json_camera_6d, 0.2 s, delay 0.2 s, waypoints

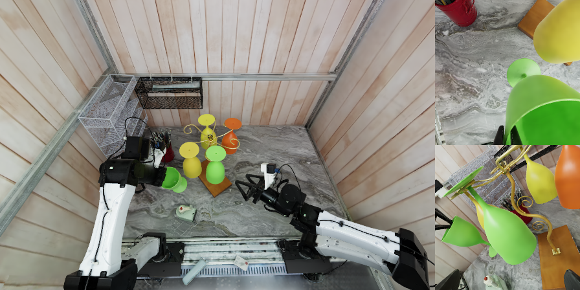R 102 136 692, -77 -44 46, 56 -10 83, 91. L -222 117 677, 9 23 97, 97 20 -14, 4. Camera 882, 0 -63 -78
{"right": {"position": [0.102, 0.136, 0.692], "rotation": [0.315, -0.893, -0.322, 0.556, -0.102, 0.825], "gripper": 0.091}, "left": {"position": [-0.222, 0.117, 0.677], "rotation": [0.229, -0.952, 0.202, 0.969, 0.204, -0.137], "gripper": 0.004}}

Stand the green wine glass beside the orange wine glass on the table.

{"right": {"position": [0.097, 0.144, 0.700], "rotation": [0.280, -0.853, -0.441, 0.620, -0.190, 0.761], "gripper": 0.092}, "left": {"position": [-0.245, 0.102, 0.693], "rotation": [0.280, -0.945, 0.170, 0.950, 0.247, -0.192], "gripper": 0.000}}
